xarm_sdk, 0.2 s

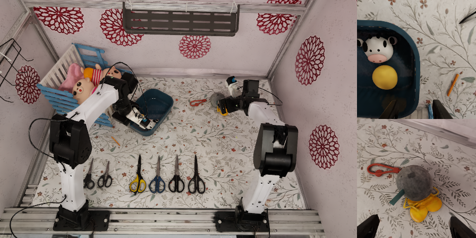R 504 -290 110, 62 26 -74, 38 -93 -1, 91. L 390 154 107, 1 -7 -100, -84 53 -5, 40. Camera -107 -39 918, 53 -2 -85, 0 -100 2
right.set_servo_cartesian([503.9, -289.9, 110.2, -179.2, -42.4, 21.6])
right.set_gripper_position(833)
left.set_servo_cartesian([389.8, 154.3, 106.9, -177.2, -3.2, -122.5])
left.set_gripper_position(365)

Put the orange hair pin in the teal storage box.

right.set_servo_cartesian([504.1, -289.9, 110.3, -179.2, -42.5, 21.6])
right.set_gripper_position(842)
left.set_servo_cartesian([373.4, 191.9, 113.2, -177.9, -0.7, -124.4])
left.set_gripper_position(318)
